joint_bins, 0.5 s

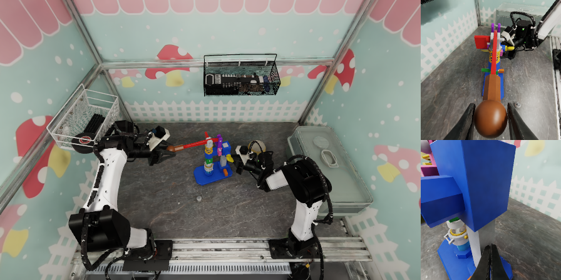R joints 20 113 39 68 -41 -2, 384 -50 125, 48 87 -8, 88 -48 0, 0. L joints 7 82 82 -67 59 64, 310 202 290, 33 -82 -46, -93 -37 -1, 38. Camera -115 47 883, 63 -1 -78, -1 -100 0

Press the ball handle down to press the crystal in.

128 128 128 128 128 128 0 127 132 143 119 128 127 88
